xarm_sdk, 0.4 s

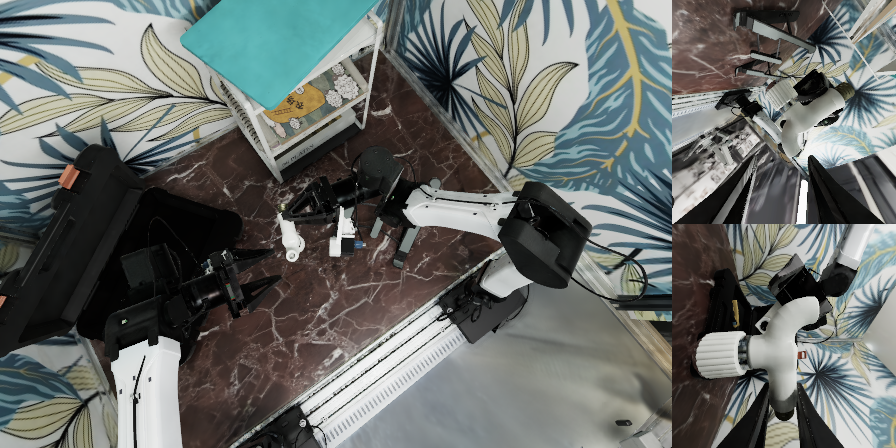R 353 -4 247, 17 98 0, 1 0 100, 28. L 290 74 258, -14 -96 -26, 73 -28 62, 51. Camera 177 24 814, 20 -16 -97, -56 -83 2
right.set_servo_cartesian([353.2, -3.9, 247.0, 90.0, -0.3, 170.0])
right.set_gripper_position(254)
left.set_servo_cartesian([289.9, 73.7, 258.4, 112.6, 47.4, 8.7])
left.set_gripper_position(458)

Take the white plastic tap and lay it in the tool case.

right.set_servo_cartesian([352.1, -3.8, 247.3, 90.0, -0.3, 170.4])
right.set_gripper_position(0)
left.set_servo_cartesian([291.4, 26.6, 249.9, 109.9, 42.9, 7.5])
left.set_gripper_position(456)
